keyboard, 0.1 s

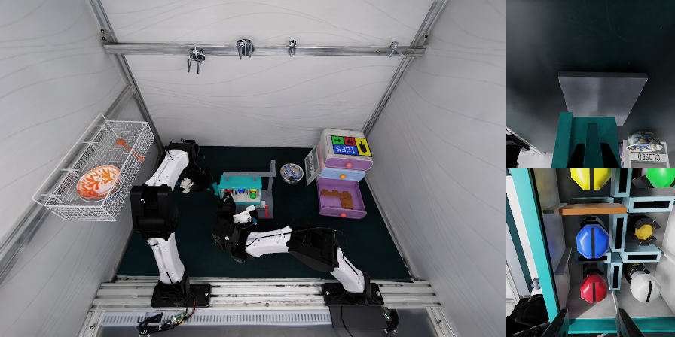R -88 687 427, -1 2 100, -3 100 -2, 40. L -165 721 486, 42 91 -2, 0 2 100, 10. Camera 865, 1 76 64, 100 -1 0

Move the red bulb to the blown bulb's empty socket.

L> x10
